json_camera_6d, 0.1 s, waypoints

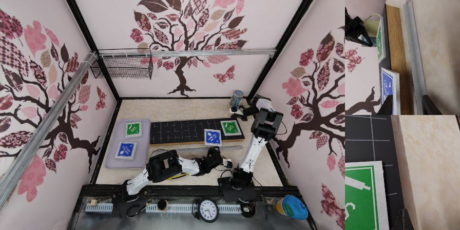R 442 10 1022, -58 27 76, 9 -91 39, 0. L 286 228 898, 56 -34 76, -8 89 46, 39. Camera 902, -3 -61 -79
{"right": {"position": [0.442, 0.010, 1.022], "rotation": [-0.807, -0.299, -0.510, 0.090, -0.915, 0.394], "gripper": 0.000}, "left": {"position": [0.286, 0.228, 0.898], "rotation": [0.822, 0.319, -0.471, -0.082, 0.886, 0.456], "gripper": 0.039}}

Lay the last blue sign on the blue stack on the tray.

{"right": {"position": [0.447, 0.016, 1.030], "rotation": [-0.821, -0.285, -0.495, 0.083, -0.917, 0.389], "gripper": 0.000}, "left": {"position": [0.293, 0.222, 0.895], "rotation": [0.823, 0.307, -0.478, -0.056, 0.881, 0.469], "gripper": 0.040}}
